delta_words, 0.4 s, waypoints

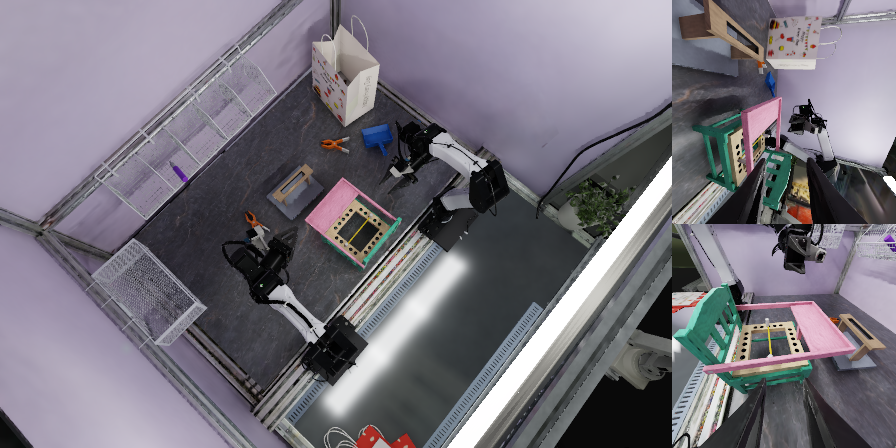R 167 1300 482, -73 32 -60, -64 -1 77, 36. L -120 1246 314, 51 27 82, 13 -96 24, 39. Camera 1498, 0 96 27, 100 0 0

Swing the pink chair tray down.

R right 5 up 33 away 16 tipnear 2 cw 7 tipright 1 open 3 L right 0 tipaway 0 open 1
